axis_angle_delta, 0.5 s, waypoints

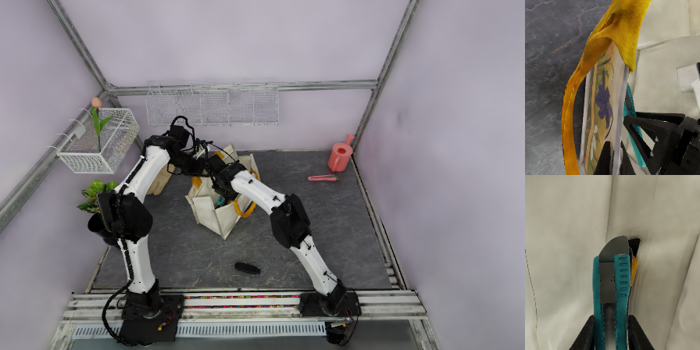R 402 78 117, 37 23 -90, -39 -84 -37, 28. L 439 144 190, 17 -50 -85, -37 -83 41, 5. Camera -124 -86 878, 63 1 -78, -1 -100 -2

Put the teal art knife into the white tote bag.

right position: 0.9 1.0 -3.0; rotation: 0.93 0.17 -0.31 2.3; gripper: 0.0
left position: 0.0 0.0 0.0; gripper: 0.0
